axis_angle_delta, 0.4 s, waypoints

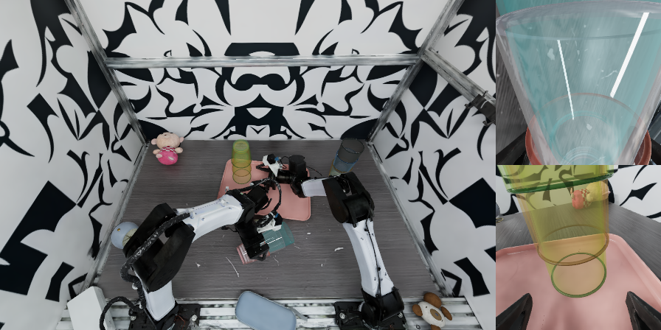R 506 17 32, 22 96 -18, 97 -24 -9, 89. L 197 28 41, -24 -30 -92, -88 -33 34, 90. Camera -52 64 802, 62 -1 -78, -1 -100 0

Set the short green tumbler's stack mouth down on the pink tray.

right position: -0.1 -0.4 3.0; rotation: 0.28 -0.90 0.35 3.7; gripper: 9.0
left position: -0.3 -0.1 -0.3; rotation: -0.57 0.63 -0.52 0.5; gripper: 9.0
